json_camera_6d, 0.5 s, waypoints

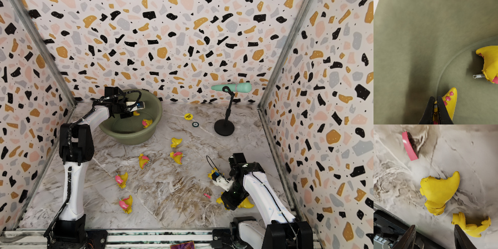R 182 320 813, -9 70 71, 73 -43 52, 49. L -290 -89 1106, 43 -5 90, 16 99 -2, 4. Camera 876, 3 -65 -76
{"right": {"position": [0.182, 0.320, 0.813], "rotation": [-0.673, -0.569, 0.473, 0.734, -0.435, 0.522], "gripper": 0.049}, "left": {"position": [-0.290, -0.089, 1.106], "rotation": [0.889, -0.157, -0.431, 0.164, 0.986, -0.021], "gripper": 0.004}}

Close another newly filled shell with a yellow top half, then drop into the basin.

{"right": {"position": [0.182, 0.320, 0.813], "rotation": [-0.674, -0.568, 0.473, 0.733, -0.436, 0.521], "gripper": 0.050}, "left": {"position": [-0.289, -0.081, 1.124], "rotation": [0.888, -0.149, -0.435, 0.161, 0.987, -0.009], "gripper": 0.000}}
